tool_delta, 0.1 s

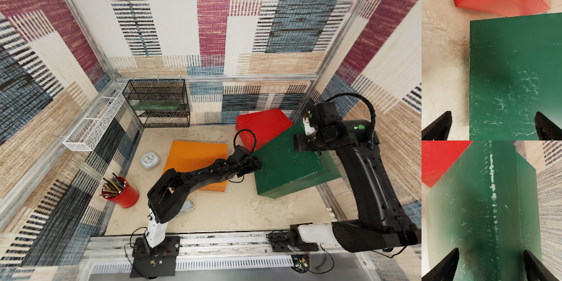R 393 472 358, 32 82 47, 95 -29 -14, 76. L 212 667 360, 72 61 33, 66 -75 -3, 93. Camera 796, -1 78 63, 100 1 0

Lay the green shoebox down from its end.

R487507513518499497505 L490495528498501499500
